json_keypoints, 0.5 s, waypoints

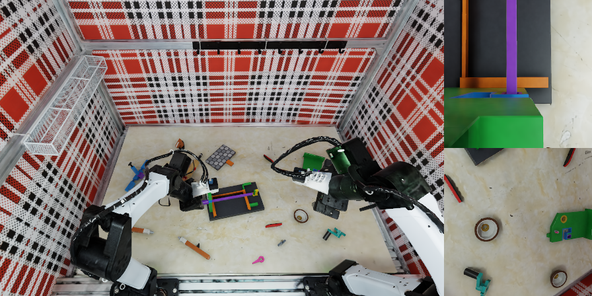R 205 -216 304, 45 11 -88, 86 -33 40, 90. L 269 140 102, 9 -46 -88, -98 -20 1, 35. Camera -121 64 886, 64 -1 -77, -1 -100 0
{"right": {"points": [150.9, -230.2, 409.8, 158.0, -198.3, 281.8, 252.5, -234.6, 325.6]}, "left": {"points": [258.6, 196.0, 207.5, 242.2, 135.0, 101.8, 296.1, 146.0, 101.5]}}

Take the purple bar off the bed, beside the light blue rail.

{"right": {"points": [150.8, -230.2, 409.7, 157.9, -198.4, 281.7, 252.5, -234.7, 325.5]}, "left": {"points": [257.0, 206.8, 206.3, 258.0, 147.6, 101.4, 277.6, 151.6, 101.2]}}
